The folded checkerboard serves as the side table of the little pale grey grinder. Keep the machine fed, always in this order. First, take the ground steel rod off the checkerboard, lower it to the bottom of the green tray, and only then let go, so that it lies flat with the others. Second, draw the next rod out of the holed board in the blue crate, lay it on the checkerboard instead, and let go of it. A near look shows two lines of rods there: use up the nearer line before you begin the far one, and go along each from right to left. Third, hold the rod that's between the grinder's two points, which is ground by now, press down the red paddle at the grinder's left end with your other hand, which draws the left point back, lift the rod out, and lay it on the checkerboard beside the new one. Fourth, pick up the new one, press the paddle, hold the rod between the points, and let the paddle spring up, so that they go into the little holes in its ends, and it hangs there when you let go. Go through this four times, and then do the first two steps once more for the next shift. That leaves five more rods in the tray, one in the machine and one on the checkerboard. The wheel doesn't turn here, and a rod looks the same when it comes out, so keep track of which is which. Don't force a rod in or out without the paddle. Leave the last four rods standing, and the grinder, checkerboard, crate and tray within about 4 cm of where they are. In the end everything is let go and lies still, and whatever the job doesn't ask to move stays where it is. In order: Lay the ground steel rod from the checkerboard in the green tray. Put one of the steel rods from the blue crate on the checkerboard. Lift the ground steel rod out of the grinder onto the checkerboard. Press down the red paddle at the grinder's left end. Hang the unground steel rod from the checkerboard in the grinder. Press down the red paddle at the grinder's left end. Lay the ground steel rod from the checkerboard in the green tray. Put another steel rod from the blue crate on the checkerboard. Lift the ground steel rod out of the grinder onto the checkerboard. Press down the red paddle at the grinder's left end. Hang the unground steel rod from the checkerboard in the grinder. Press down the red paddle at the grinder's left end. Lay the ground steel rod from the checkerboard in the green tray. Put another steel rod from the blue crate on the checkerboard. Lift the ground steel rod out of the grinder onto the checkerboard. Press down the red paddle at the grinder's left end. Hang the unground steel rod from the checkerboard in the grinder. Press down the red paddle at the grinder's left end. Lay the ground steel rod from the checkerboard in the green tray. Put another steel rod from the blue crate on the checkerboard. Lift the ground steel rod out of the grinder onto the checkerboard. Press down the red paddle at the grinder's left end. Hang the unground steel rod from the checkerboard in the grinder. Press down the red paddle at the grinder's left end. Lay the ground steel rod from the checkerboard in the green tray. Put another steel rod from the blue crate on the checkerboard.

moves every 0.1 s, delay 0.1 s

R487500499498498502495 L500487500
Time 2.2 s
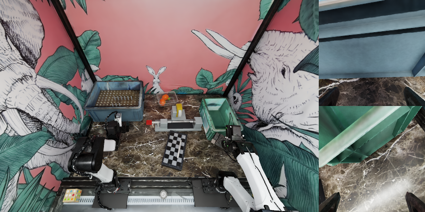C551 R593691331513587547582517445095 L429702378491542590599514503095

R475500497496496503495 L500473500
R455500495492493505487 L499449496497500500494
R445499492489493505489 L498430494494500499494
R439497492488494504484 L497426486486500498484
R439498490487496503489 L496438476476500497487
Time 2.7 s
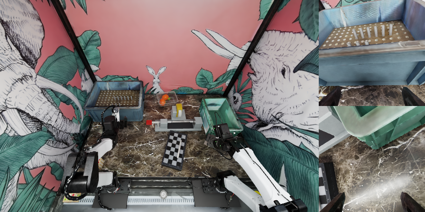C551 R576692331502591541589517457079 L429682378491539592599514503086

R440498490487498501484 L494461476467500495480
R440498490487498499489 L494477479463499494487
R439498491488498497484 L494498497462499493480
R439499491488497496489 L495513513462500493487
R443506491489497494483 L493523532464499492480
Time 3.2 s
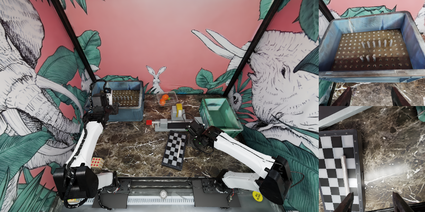C551 R547693328497597524594511468053 L426656381492560579599511502055

R448511490490497493489 L492521543467499492487
R464515490492498493492 L492527545470498492480
R477516491494499494500 L493534541472498492487
R492509494496501496500 L495543524475498492487
R497503496497501498500 L496546511477498493493
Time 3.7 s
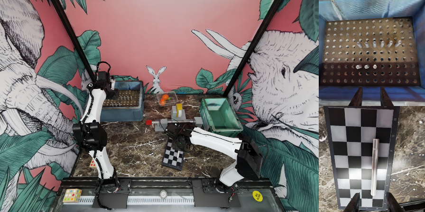C551 R529698326502599515597502474038 L422665405496584554600505500025

R499499498 L498531496484498495500
R499498498 L500514491490498496500
R500499498 L501502490495499497500
R500499498 L500498494498499498500
R502500497 L499498496
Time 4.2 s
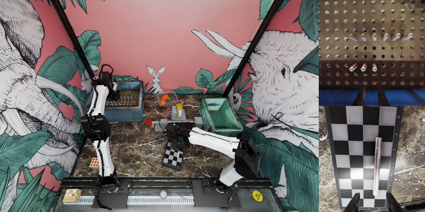C551 R528698326502599514596502474038 L422675407498592540600501501020

R503500496 L499498497
R503500496 L499498497
R502500498 L499497498
L500497499
L500497500
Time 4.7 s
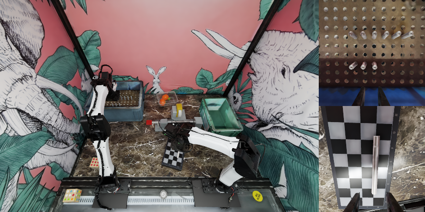C551 R528698325503599512596500473038 L421675406499592539600500502020

L500498500
L500498500
L500498500
L500498500
L500498500
L500498500
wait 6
R500505500
R500510501
R501517501501501500500
R503524500
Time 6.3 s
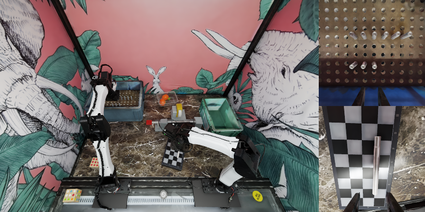C551 R528699326503599513596501473038 L421674406499592539600500502020

R504527500
R503525501
R502521502
R502518501
R503515501
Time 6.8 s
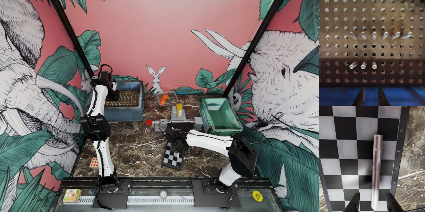C551 R528707325503599513596500473038 L421674406499592539600500502020

R503514501
R504512500
R505511500
R505509499
R505507499
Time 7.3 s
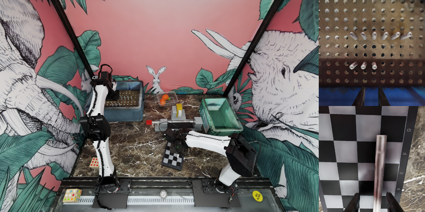C551 R528710325502599513596501473038 L421674406499592540600500502020

R505506499
R506506499
R506506499
R506505499
R503503500
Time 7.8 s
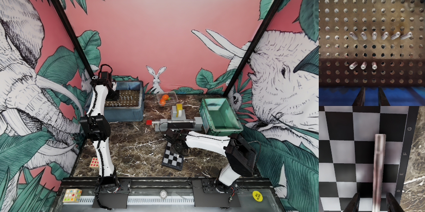C551 R528711325503599513596501473038 L421674406499592540600500502020

R502501501
hold
hold
R501501500500501500462
R501501500500501500462
R502501499499501499484
